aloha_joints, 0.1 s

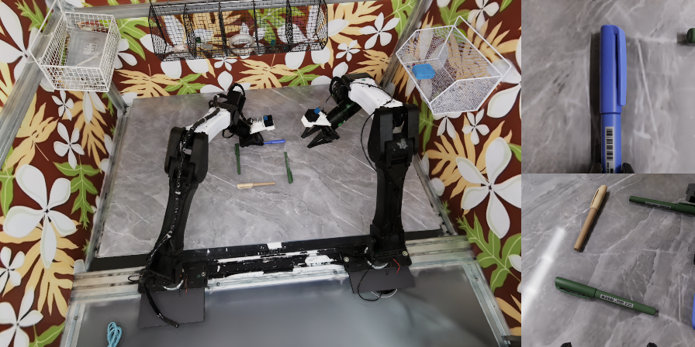R joints 3 128 109 -87 -49 -112, 374 -152 124, -22 74 -63, 96 29 1, 42. L joints -24 146 120 -45 35 60, 469 0 15, 1 -62 -79, -100 1 -2, 10. Camera -169 43 857, 51 -3 -86, -9 -100 -2
[-0.410, 2.548, 2.101, -0.779, 0.616, 1.044, 0.11, 0.045, 2.229, 1.894, -1.519, -0.855, -1.956, 0.46]

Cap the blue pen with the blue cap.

[-0.411, 2.552, 2.116, -0.791, 0.616, 1.044, 0.41, 0.045, 2.229, 1.894, -1.519, -0.855, -1.956, 0.47]
